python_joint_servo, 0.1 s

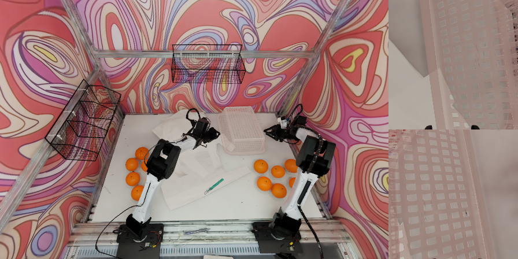R joints -23 132 99 -31 -49 11, 522 -395 62, 57 58 -59, -12 -65 -75, 27. L joints -33 138 99 4 20 -51, 509 -81 62, 48 -70 -52, -9 -63 77, 27. Camera -119 65 881, 63 -1 -77, -1 -100 0
right.servo_j([-0.403, 2.309, 1.724, -0.542, -0.855, 0.185])
right.gripper.move(0.027)
left.servo_j([-0.575, 2.402, 1.727, 0.077, 0.354, -0.889])
left.gripper.move(0.027)

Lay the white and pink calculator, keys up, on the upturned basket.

right.servo_j([-0.375, 1.979, 1.610, -0.690, -0.639, 0.328])
right.gripper.move(0.028)
left.servo_j([-0.601, 2.064, 1.481, -0.049, 0.273, -0.967])
left.gripper.move(0.028)
